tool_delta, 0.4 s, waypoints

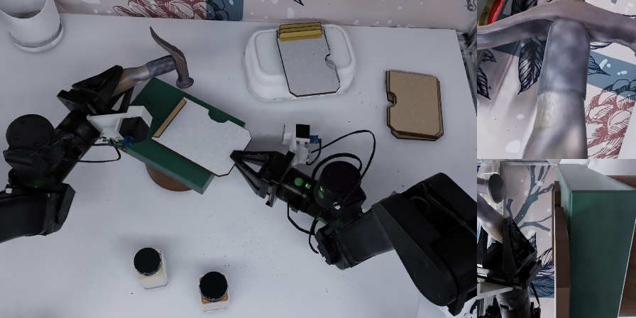R 29 708 363, -87 2 50, 1 100 -1, 5. L -166 623 458, 51 -7 86, 35 93 -14, 31. Camera 833, 4 89 45, 100 -4 0

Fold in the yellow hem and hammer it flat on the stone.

R500500500500500500495 L501493488509515515470
